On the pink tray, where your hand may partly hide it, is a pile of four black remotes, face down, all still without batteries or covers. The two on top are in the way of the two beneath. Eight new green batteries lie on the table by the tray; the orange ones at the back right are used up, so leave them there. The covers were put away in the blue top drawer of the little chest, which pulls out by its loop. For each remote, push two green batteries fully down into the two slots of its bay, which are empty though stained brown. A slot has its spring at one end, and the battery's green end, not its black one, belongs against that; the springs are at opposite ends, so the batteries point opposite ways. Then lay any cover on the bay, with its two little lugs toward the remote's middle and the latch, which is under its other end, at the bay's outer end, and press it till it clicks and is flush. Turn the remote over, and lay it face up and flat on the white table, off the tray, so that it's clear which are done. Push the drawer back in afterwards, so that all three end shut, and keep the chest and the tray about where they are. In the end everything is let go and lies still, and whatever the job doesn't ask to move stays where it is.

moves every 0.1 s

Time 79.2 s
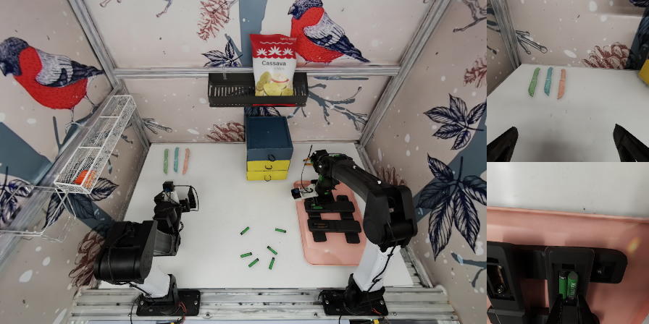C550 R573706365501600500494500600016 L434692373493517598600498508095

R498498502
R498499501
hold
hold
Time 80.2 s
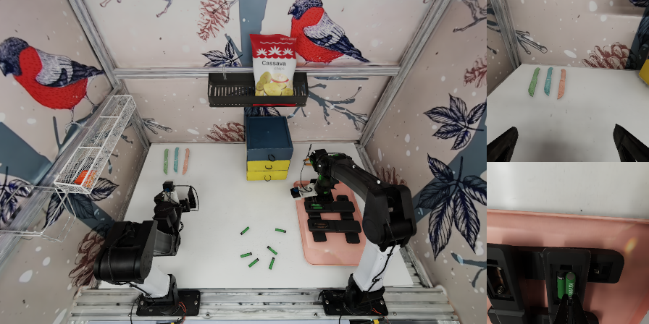C550 R572706366501600500495500600006 L434692373493517598600498508095

R500512500
R500512500
R500513499
R500512500
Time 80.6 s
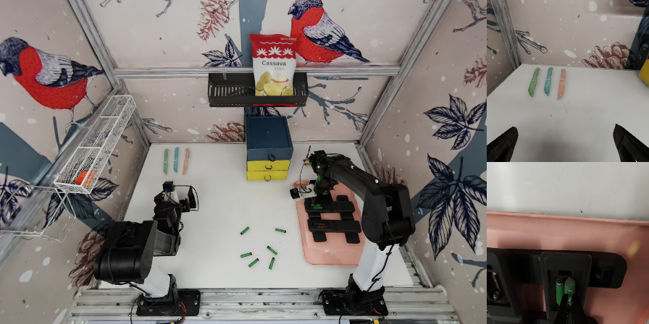C550 R572708366501600499495501600006 L434692373493517598600498508095

R500514499
R500512499
R500512498
R501514496499500500500
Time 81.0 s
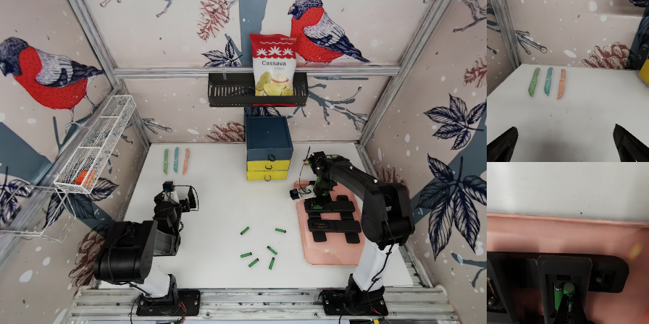C550 R572709366501600500494500600006 L434692373493517598600498508095

R501515496
R501517494497500500500
R502519493497500499500
R502520492496500499500
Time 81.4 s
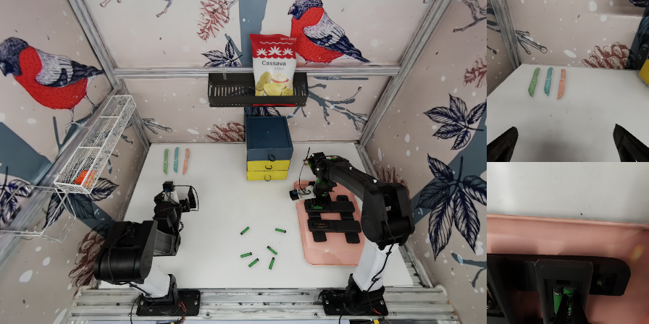C550 R572711366501600500494500600006 L434692373493517598600498508095

R502521492496500499500
R503521491496500499500
R503523491495500499500
R503526489494500499500
R503528487493500499500
R504530487493500499500
R504533486492500499500
R500500500500500500500
hold
